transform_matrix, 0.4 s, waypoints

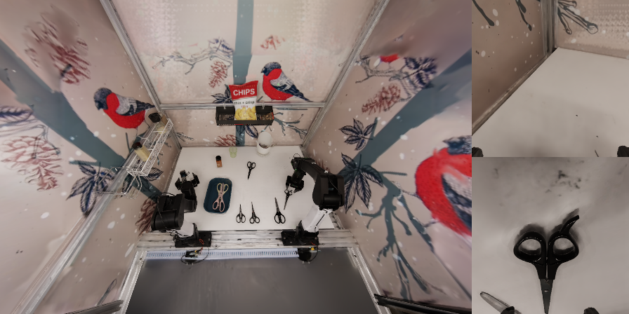R 271 -311 64, -23 8 -97, -43 -90 3, 43. L 354 396 117, 88 43 -20, 43 -90 -3, 86. Camera -120 59 894, 64 0 -77, -1 -100 -1
right matrix: 0.870 -0.435 -0.233 0.271 -0.427 -0.900 0.085 -0.311 -0.247 0.026 -0.969 0.064; gripper: 0.043
left matrix: 0.195 0.431 0.881 0.354 0.058 -0.902 0.428 0.396 0.979 -0.032 -0.201 0.117; gripper: 0.086

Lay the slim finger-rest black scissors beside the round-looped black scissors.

right matrix: 0.858 -0.444 -0.257 0.264 -0.428 -0.896 0.119 -0.304 -0.283 0.008 -0.959 0.055
left matrix: 0.194 0.430 0.882 0.354 0.058 -0.902 0.428 0.396 0.979 -0.032 -0.200 0.117
